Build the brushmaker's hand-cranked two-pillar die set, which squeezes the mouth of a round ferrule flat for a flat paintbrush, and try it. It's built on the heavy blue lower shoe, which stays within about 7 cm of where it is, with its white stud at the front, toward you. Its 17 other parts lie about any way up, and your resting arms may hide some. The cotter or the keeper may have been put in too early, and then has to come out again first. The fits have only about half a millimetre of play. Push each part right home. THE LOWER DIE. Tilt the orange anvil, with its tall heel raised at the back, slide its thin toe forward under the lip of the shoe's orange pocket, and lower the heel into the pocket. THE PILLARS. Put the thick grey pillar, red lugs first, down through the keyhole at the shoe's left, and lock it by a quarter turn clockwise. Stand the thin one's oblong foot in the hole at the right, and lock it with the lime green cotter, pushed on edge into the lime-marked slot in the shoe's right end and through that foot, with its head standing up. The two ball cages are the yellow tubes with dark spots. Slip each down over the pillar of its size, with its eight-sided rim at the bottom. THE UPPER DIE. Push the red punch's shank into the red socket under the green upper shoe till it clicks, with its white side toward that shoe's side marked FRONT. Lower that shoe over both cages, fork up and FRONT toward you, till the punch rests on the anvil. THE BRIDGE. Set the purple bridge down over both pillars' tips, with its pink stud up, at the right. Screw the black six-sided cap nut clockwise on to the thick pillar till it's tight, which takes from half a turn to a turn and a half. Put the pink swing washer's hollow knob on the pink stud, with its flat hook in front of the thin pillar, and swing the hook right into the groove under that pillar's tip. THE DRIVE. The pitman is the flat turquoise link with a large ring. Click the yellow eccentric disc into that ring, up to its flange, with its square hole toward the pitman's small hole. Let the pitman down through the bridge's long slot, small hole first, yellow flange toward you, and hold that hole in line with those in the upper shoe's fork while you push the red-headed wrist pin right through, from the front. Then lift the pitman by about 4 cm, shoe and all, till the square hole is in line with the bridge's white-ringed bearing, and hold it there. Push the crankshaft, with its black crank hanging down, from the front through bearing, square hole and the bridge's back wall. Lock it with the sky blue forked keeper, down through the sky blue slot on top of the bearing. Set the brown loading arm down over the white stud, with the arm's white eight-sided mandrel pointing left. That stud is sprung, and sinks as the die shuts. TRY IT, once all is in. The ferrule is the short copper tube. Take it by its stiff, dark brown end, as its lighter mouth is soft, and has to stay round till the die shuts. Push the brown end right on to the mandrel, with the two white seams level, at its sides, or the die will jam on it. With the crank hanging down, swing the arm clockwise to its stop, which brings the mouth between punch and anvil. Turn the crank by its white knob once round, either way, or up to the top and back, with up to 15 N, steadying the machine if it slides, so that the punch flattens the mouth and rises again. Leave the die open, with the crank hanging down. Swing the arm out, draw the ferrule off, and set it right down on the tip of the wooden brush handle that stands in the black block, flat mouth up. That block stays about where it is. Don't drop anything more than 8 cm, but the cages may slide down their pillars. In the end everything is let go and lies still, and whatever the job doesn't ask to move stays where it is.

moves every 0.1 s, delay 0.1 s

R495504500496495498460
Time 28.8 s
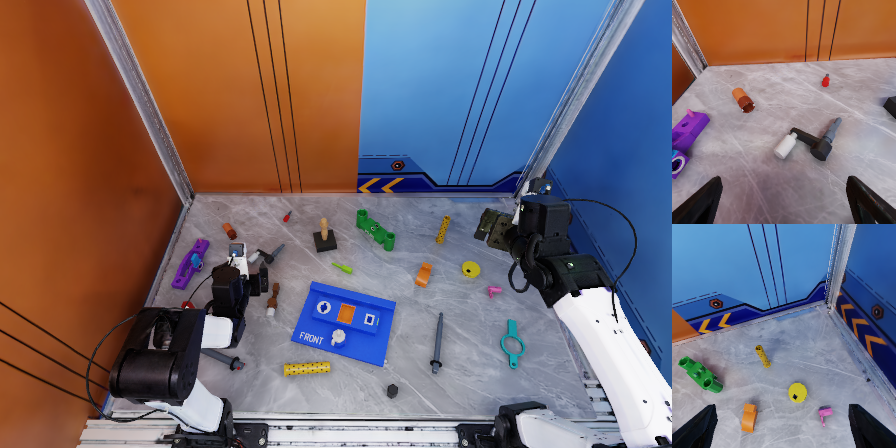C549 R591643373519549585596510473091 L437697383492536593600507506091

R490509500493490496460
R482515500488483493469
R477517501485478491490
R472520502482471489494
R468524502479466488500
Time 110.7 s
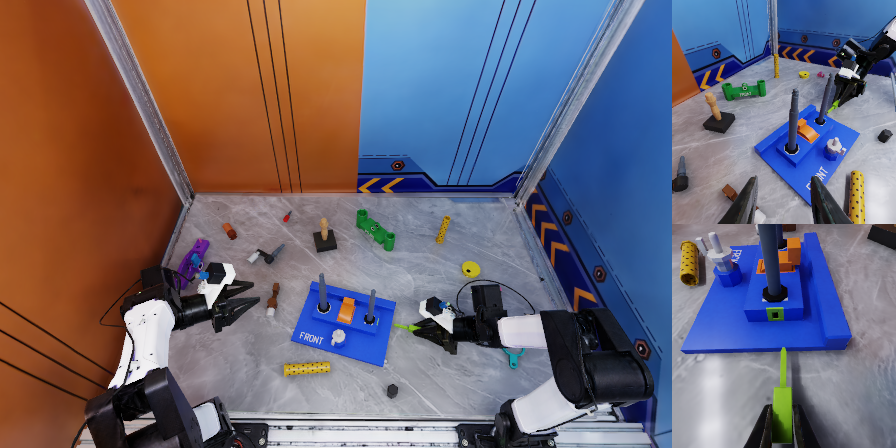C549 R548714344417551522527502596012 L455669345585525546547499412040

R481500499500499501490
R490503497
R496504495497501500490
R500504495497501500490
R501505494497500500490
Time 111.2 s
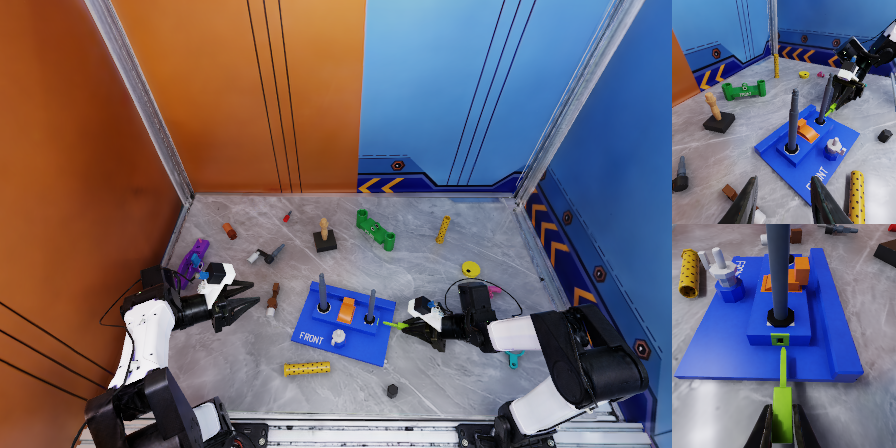C549 R542713345416550522525499597012 L455669345585525546547499412040

R501505494497500500490
R501505494497500500490
R500504494
R500502496
R500501498
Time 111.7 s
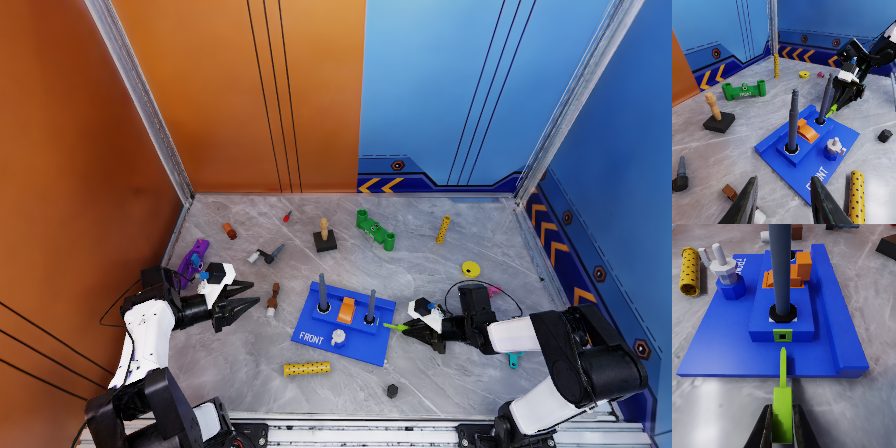C549 R542714344416550522526501597012 L455669345585525546547499412040

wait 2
R498500501
R497499502500501501490
R496499503
R495499504
R496500503
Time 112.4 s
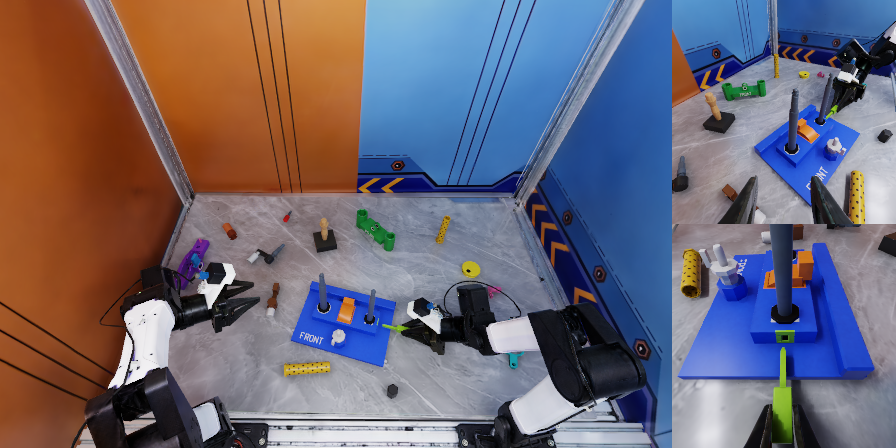C549 R541714344416550522526502596012 L455669345585525546547499412040

R497500503
R498499503
R498499503
R497500503
R497500502
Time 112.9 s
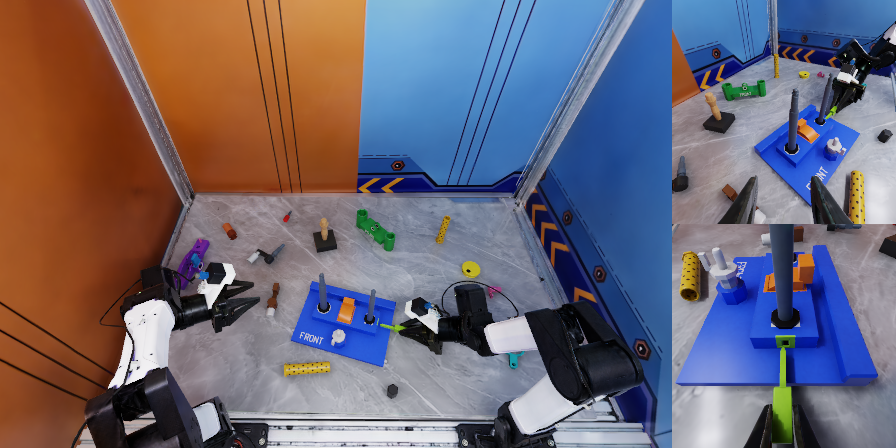C549 R540714344416549522526503596012 L455669345585525546547499412040

R498500502
R500500502
R500500503
R500500503
R500500502
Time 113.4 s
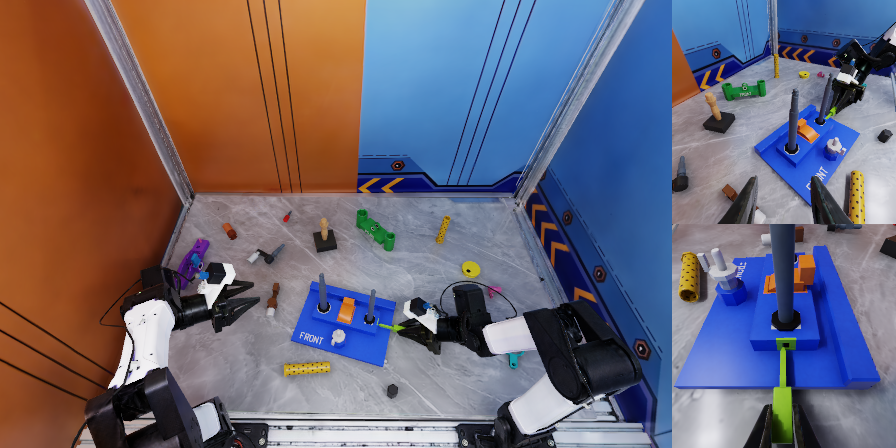C549 R539714344416550522527502596012 L455669345585525546547499412040

hold
hold
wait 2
R499500500
R498499500
R497499501
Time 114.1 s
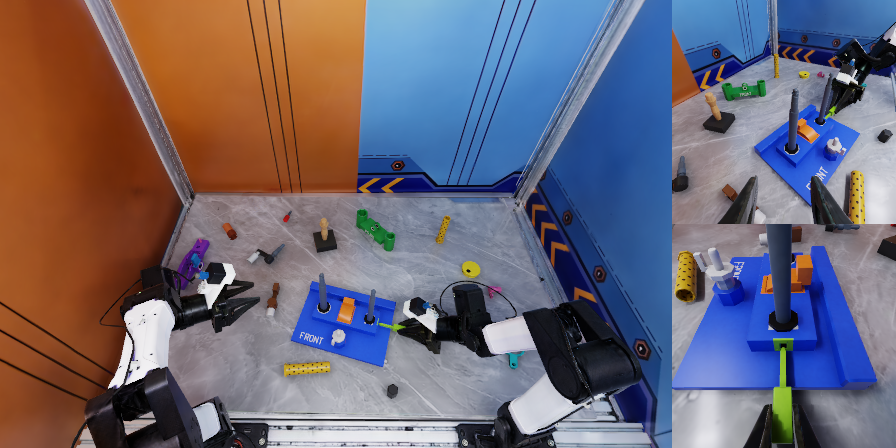C549 R539714344416550523527501596012 L455669345585525546547499412040

R497499501
R497499502
R497499503
R497499502
R496499502
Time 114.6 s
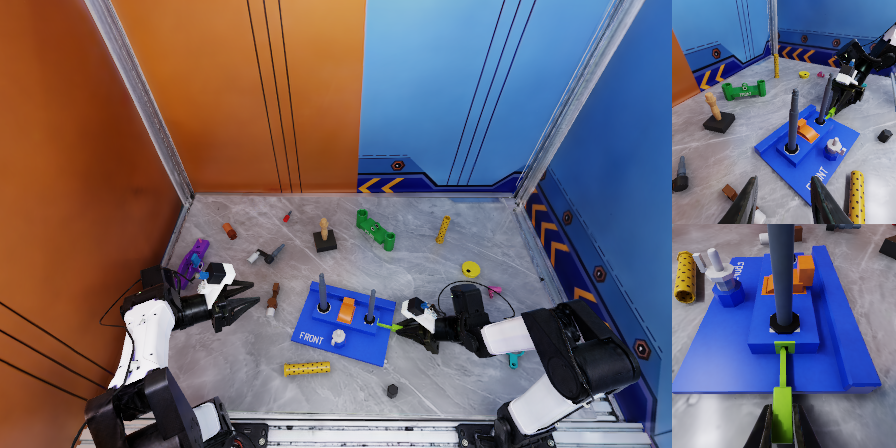C549 R538715344416550523527502596012 L455669345585525546547499412040

R497498502
R498499501
hold
hold
hold
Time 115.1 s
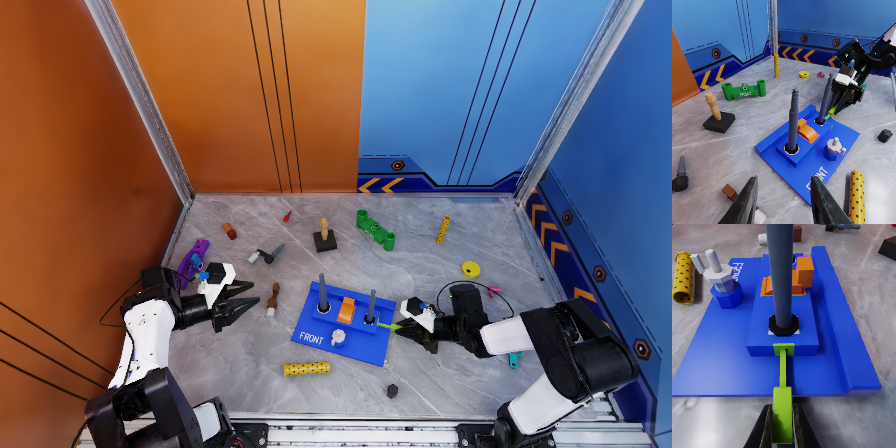C549 R538715345417550523527501596012 L455669345585525546547499412040

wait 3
R496499502
R494498504
R492499504
R492499503
R492499503
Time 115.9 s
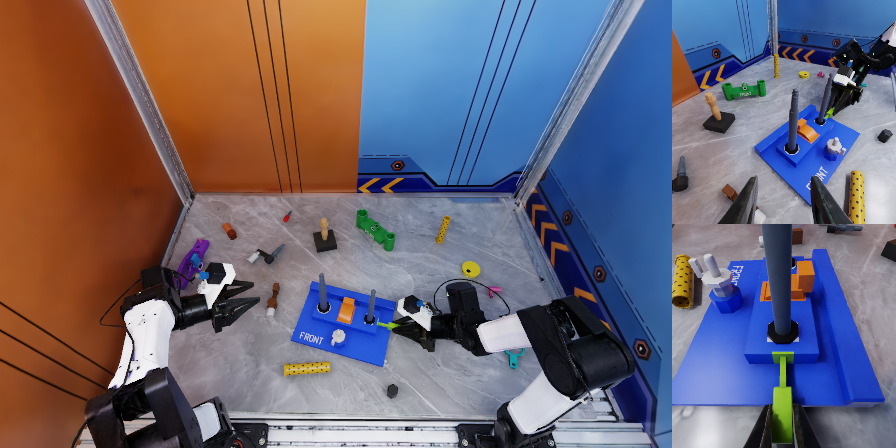C549 R536714346416550522527502596012 L455669345585525546547499412040

R492499503
R491499503
R491499503
R491499503
R492499503
